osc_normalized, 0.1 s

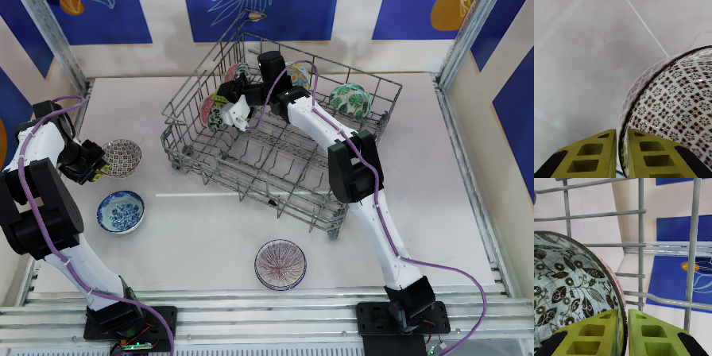R 538 124 163, 19 94 -29, 15 27 95, 5. L 359 419 95, 26 -11 -96, 71 -65 27, 5. Camera -179 -4 938, 52 0 -86, -2 -100 -1

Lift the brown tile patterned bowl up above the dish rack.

[0.005, -0.001, -0.001, 0.000, -0.004, -0.004, 0.27, 0.002, -0.003, 0.069, 0.012, -0.007, -0.004, 1.00]
